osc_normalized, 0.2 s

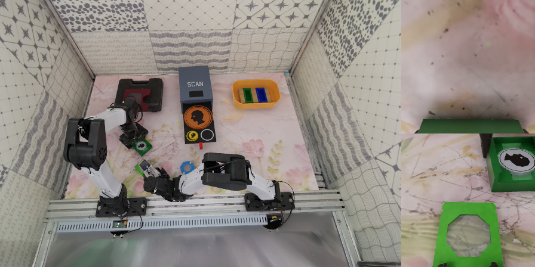R 141 207 16, 62 60 -50, 69 -72 0, 30. L 297 271 19, 1 -1 -100, 72 -70 1, 70. Camera -187 -10 941, 49 -2 -87, -4 -100 0

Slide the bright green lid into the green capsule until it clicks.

[0.047, -0.055, 0.160, -0.023, 0.013, 0.008, 0.59, 0.000, 0.000, 0.000, 0.000, 0.000, 0.000, -0.33]
